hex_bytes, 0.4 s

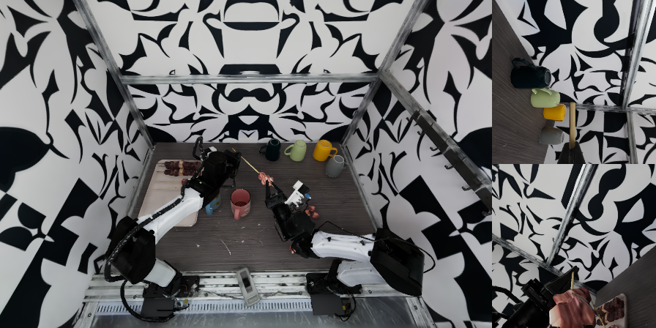R 92 630 410, -34 -19 92, 38 87 32, 16. L -23 630 546, 42 25 87, 20 -96 18, 3. Camera 909, 1 78 62, 100 -1 0

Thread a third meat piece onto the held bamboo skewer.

800800800800800800DB97CB8057FD8047F1801FFF
